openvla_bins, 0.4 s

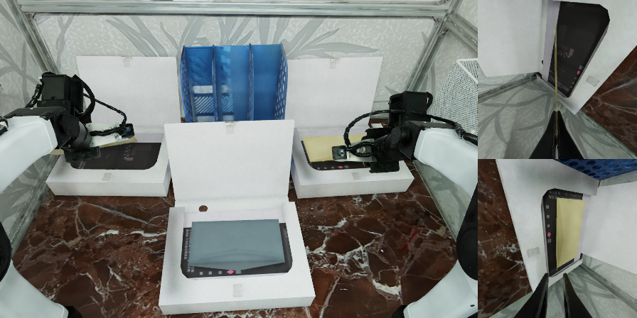R 324 -11 782, -5 11 99, -6 -99 11, 22. L -370 -40 747, -24 8 97, 20 98 -3, 1. Camera 707, 1 -68 -73

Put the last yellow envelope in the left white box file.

128 128 128 128 128 128 59 130 113 144 125 145 144 0
